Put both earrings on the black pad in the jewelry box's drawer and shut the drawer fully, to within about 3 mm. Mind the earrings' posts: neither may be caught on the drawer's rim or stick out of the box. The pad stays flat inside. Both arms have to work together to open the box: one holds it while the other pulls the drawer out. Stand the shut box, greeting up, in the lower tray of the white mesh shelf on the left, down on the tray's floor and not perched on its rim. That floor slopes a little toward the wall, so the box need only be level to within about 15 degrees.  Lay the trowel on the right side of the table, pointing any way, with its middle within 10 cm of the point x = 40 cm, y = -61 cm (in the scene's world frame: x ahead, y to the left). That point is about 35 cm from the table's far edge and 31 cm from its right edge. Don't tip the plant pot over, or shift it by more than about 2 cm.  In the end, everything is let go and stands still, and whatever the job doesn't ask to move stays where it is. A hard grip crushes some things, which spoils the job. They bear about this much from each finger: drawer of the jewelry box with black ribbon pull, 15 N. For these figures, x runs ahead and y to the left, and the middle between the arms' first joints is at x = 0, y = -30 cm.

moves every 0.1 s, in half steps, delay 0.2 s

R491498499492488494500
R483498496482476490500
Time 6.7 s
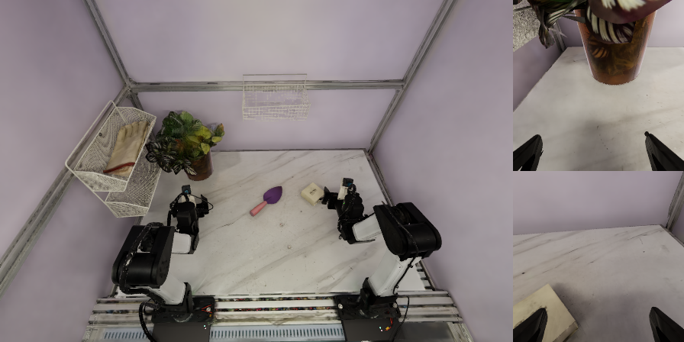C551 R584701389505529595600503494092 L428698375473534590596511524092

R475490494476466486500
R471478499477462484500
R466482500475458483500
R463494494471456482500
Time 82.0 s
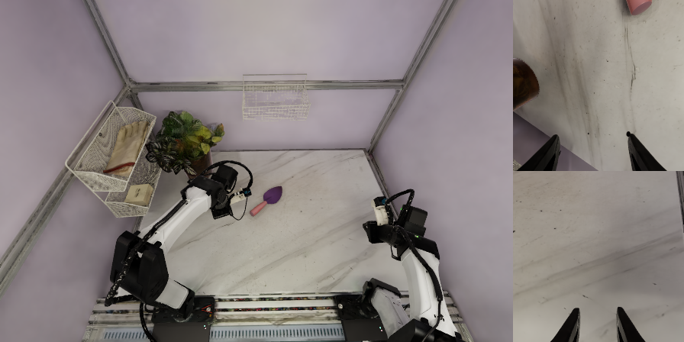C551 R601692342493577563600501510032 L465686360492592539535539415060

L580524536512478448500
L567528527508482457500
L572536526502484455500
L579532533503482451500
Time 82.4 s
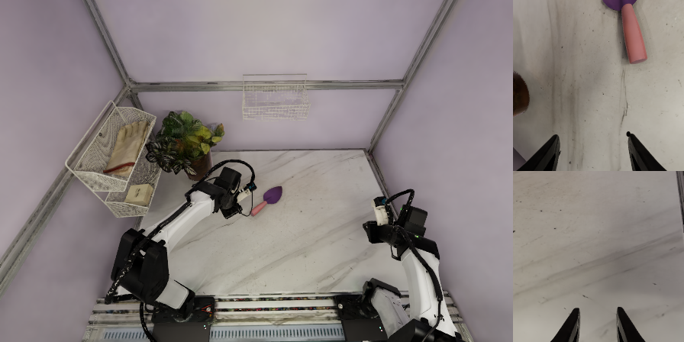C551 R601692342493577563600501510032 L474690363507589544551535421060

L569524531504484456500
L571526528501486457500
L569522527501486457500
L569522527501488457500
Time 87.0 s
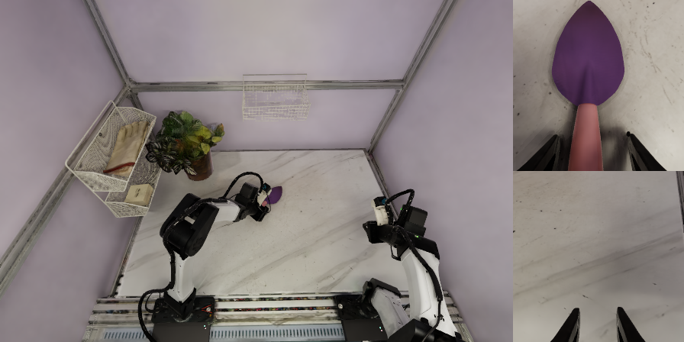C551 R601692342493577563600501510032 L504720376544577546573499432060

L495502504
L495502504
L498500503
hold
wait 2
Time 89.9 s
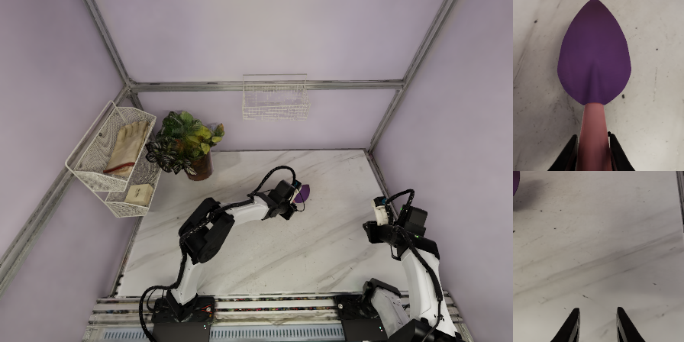C551 R601692342493577563600501510032 L535708371542578545573500432026

L584496505504494498490
L569494499
L567496495501496498504
L569496499502494501500
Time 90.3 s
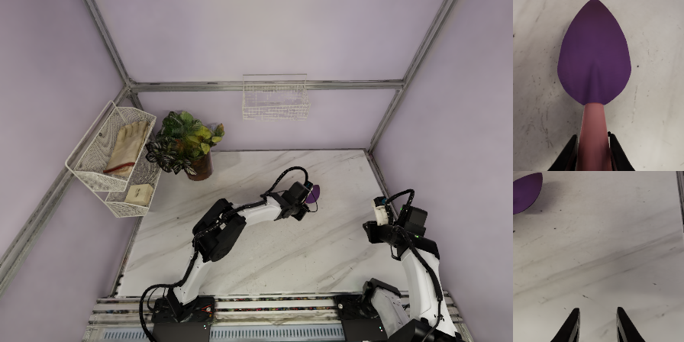C551 R601692342493577563600501510032 L544709371542578546574500432026

L585494504503494500490
L563496498
L560504491502496501504
L563506493500494503500
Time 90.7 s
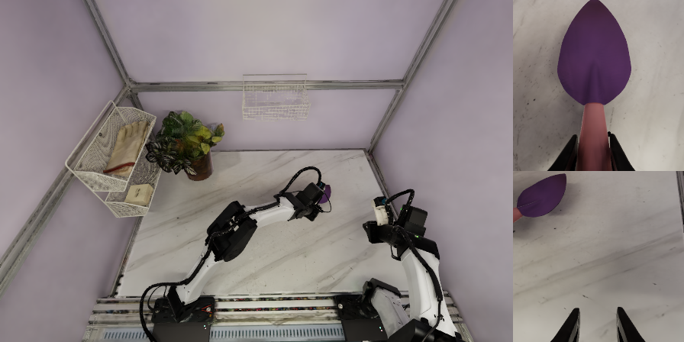C551 R601692342493577563600501510032 L558708370543578546574500432026

L578506501503494500490
L557504496
L536522491500496503504
L522532496500494503500
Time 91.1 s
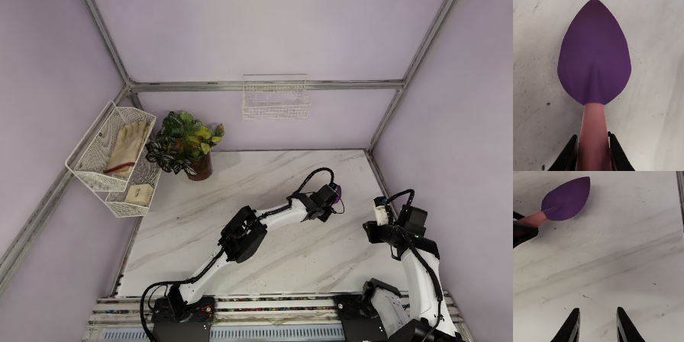C551 R601692342493577563600501510032 L568709370543577547574499433026

L524534504502494501490
L519528501
L517522500503498500504
L517512500
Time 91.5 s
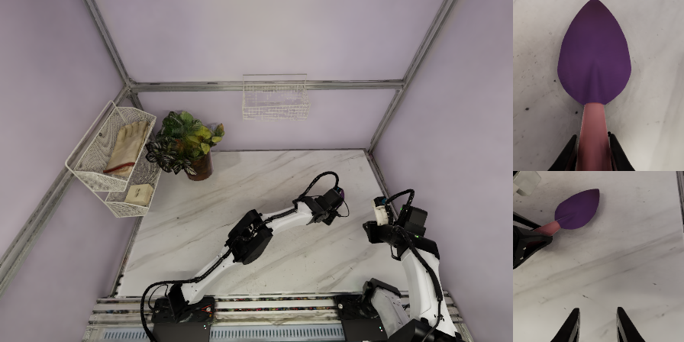C551 R601692342493577563600501510032 L573715368541579546575500434026

L519506501505498496490
L520506502506498495490
L522506503506498495504
L524506504506498495500
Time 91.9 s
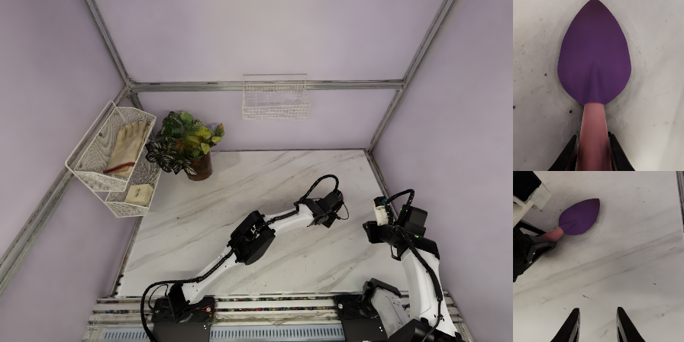C551 R601692342493577563600501510032 L573719368540580545575500434026

L523506506506498495490
L519506504506498495490
L514504500505498496504
L513504499
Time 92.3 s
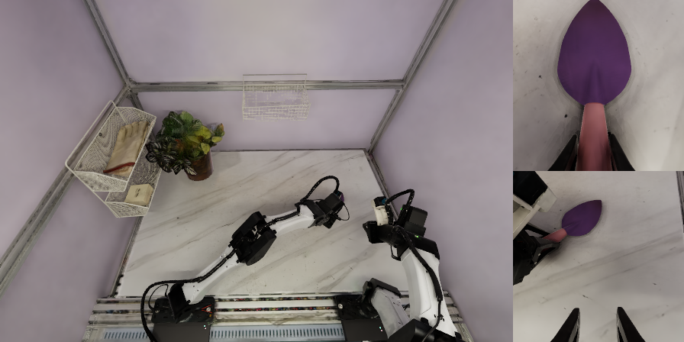C551 R601692342493577563600501510032 L574720368540579546575500434026

L512504501505498496490
L512504501
L512504501504498498504
L510506500
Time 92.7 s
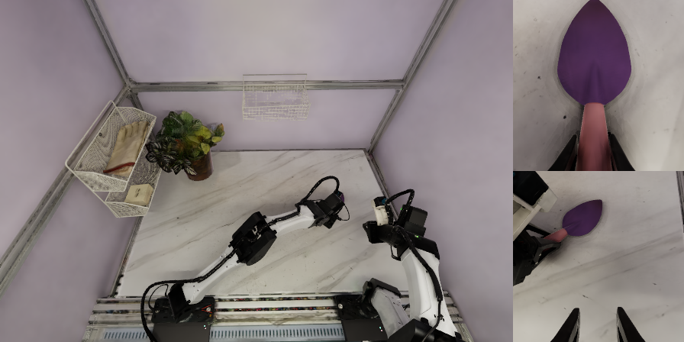C551 R601692342493577563600501510032 L574720368540579546575500434026

L507504500503500500490
hold
L500500500500500500504
hold
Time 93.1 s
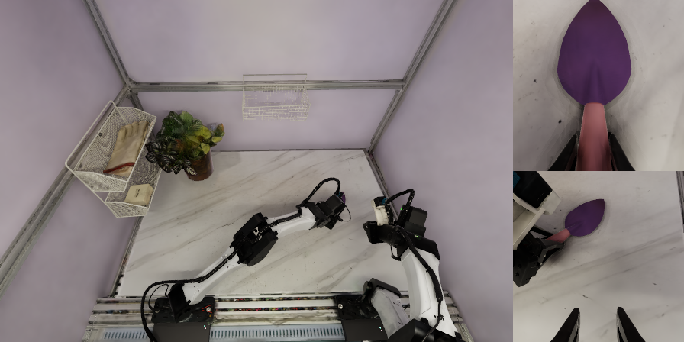C551 R601692342493577563600501510032 L576721368541578548576501435026

L500500500500500500534
L500498500500500500534
L498498499500500500520
hold
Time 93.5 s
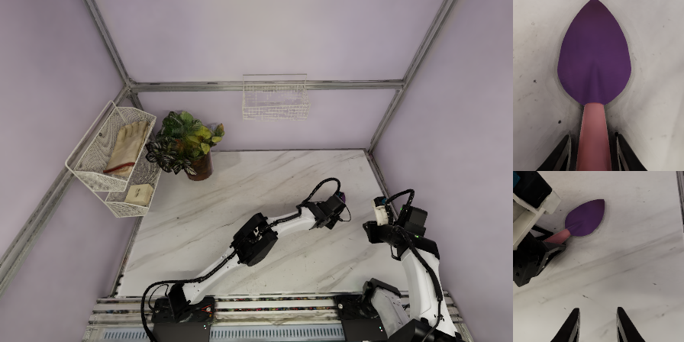C551 R601692342493577563600501510032 L576721368541578548576501435049

L484464491
L471430482
L448404466
L432380455
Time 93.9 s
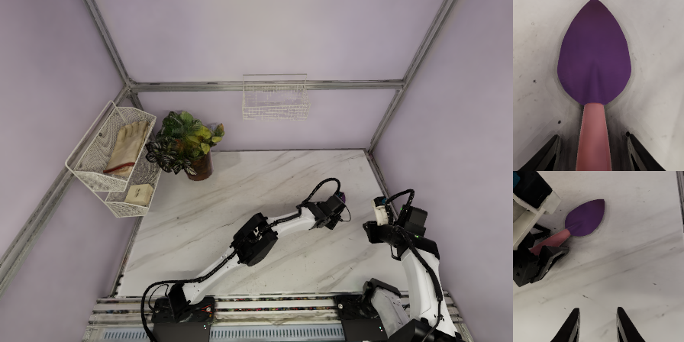C551 R601692342493577563600501510032 L576721368541578548576500435059

L453386467
L480406486504500491500
L495444497505500493500
L492478494
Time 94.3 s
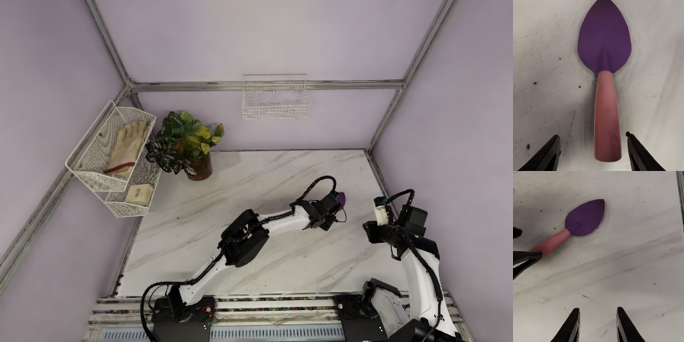C551 R601692342493577563600501510032 L567712362538580547576502435059

L491482496
L490482493
L492482494
L493478495
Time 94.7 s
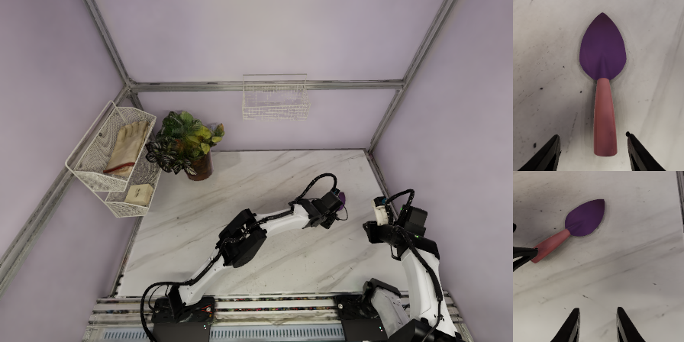C551 R601692342493577563600501510032 L567708363541578548576501435059

L498474499
L500478500
L500490500
L498504499
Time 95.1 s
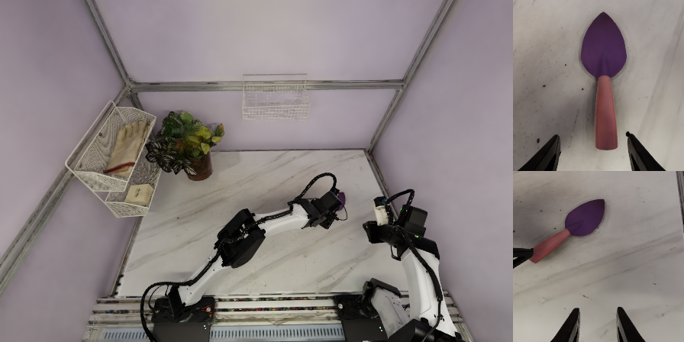C551 R601692342493577563600501510032 L567706362540578548576501435059

L498510499
L498510499
L500510500
L500508500
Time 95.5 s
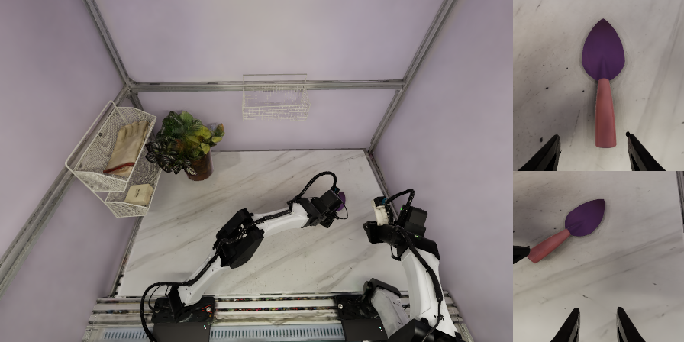C551 R601692342493577563600501510032 L567704362541577549576501435059

L500508500
L500508500
L500508500
L500508500
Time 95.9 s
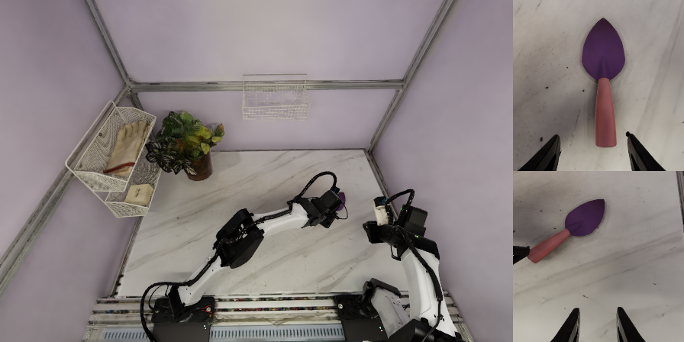C551 R601692342493577563600501510032 L567704362541577548576501435059

L500508500
L500506500
L500506500
L500506500
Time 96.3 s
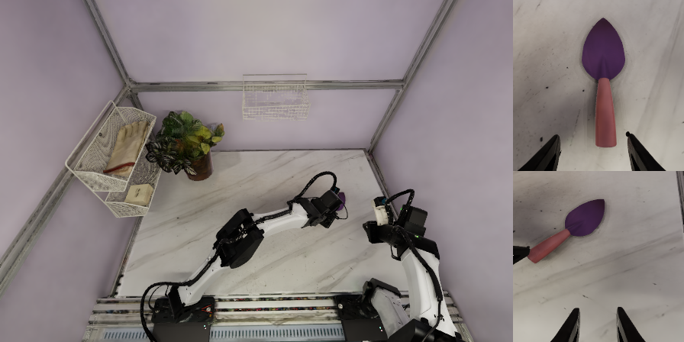C551 R601692342493577563600501510032 L567704362541577548576501435059

L500506500
L500506500
L500506500
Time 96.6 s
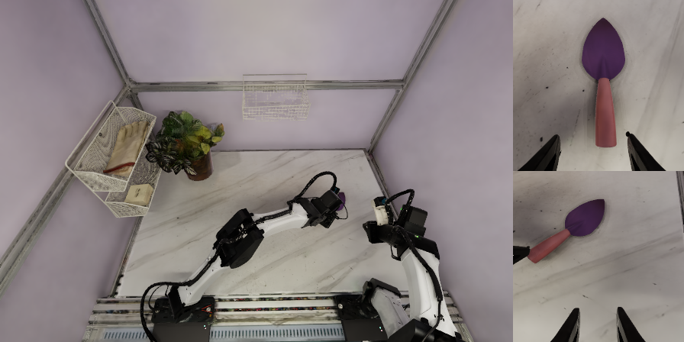C551 R601692342493577563600501510032 L567704362541577548576501435059

L500506500
L500506500
L500506500
L500506500
L500506500
L500506500
L500506500
L500506500
done
